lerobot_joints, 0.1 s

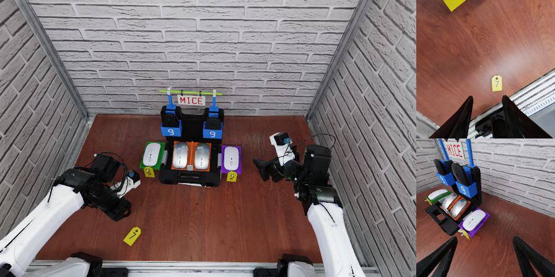R joints -7 56 45 -17 -35 -19, 327 -248 250, 79 48 -40, 53 -85 2, 92. L joints -15 65 52 -68 6 20, 191 234 126, 12 -15 -98, -59 -81 5, 52. Camera -119 -43 881, 63 -1 -77, 0 -100 2
{"right_j1.pos": -6.7, "right_j2.pos": 56.4, "right_j3.pos": 44.9, "right_j4.pos": -16.6, "right_j5.pos": -35.0, "right_j6.pos": -19.1, "right_grip.pos": 99, "left_j1.pos": -14.9, "left_j2.pos": 64.9, "left_j3.pos": 52.4, "left_j4.pos": -67.6, "left_j5.pos": 6.4, "left_j6.pos": 20.3, "left_grip.pos": 56}

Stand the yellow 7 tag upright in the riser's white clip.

{"right_j1.pos": -17.2, "right_j2.pos": 51.2, "right_j3.pos": 44.9, "right_j4.pos": -32.1, "right_j5.pos": -49.1, "right_j6.pos": -31.0, "right_grip.pos": 100, "left_j1.pos": -20.8, "left_j2.pos": 71.2, "left_j3.pos": 53.9, "left_j4.pos": -70.0, "left_j5.pos": 1.2, "left_j6.pos": 11.7, "left_grip.pos": 56}
